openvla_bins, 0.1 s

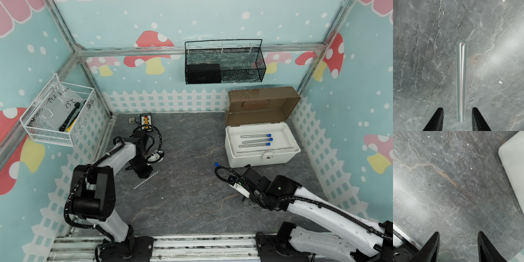R 214 255 753, -2 31 95, 52 -81 28, 41. L -244 201 892, -1 62 79, 65 60 -47, 34. Camera 884, -1 -62 -78

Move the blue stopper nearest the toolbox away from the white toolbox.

120 129 137 122 127 114 113 128 128 128 128 128 128 92
